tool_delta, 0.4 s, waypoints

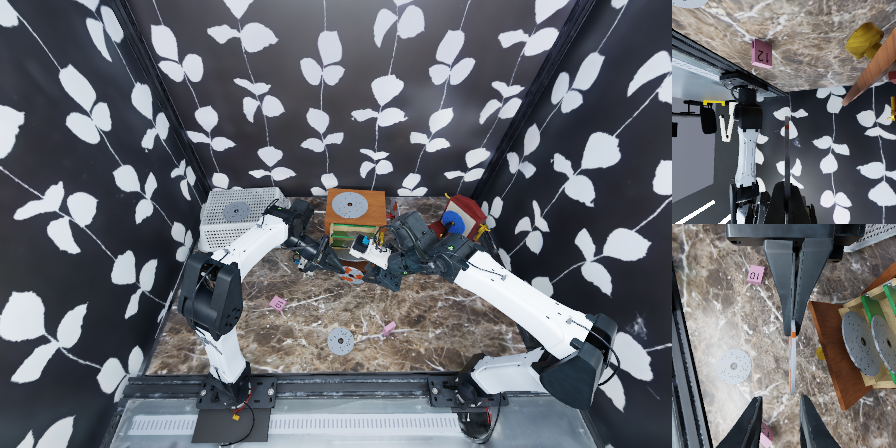R 90 617 349, -60 78 20, 32 1 95, 29. L 21 653 384, 82 50 -29, 33 0 94, 3. Camera 856, 1 77 64, 100 -1 0

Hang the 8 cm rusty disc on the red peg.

R506510530500502500501 L500500500500500500497
